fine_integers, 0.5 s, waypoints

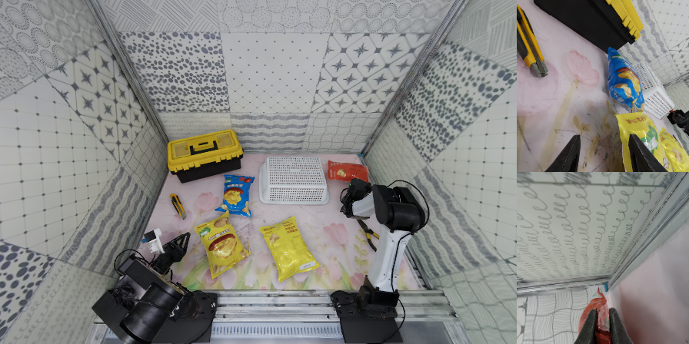R 474 -482 53, 60 -78 -20, -15 14 -98, 11. L 216 352 74, 90 -38 -22, -11 -68 73, 49. Camera -41 61 799, 63 0 -78, 0 -100 0
47449,-48220,5332,-7307,20482,-16858,1080,21623,35185,7360,19600,4444,13124,4852

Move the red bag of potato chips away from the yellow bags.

47508,-48247,7550,-7351,20380,-16856,612,21643,35225,7348,19630,4414,13070,4905
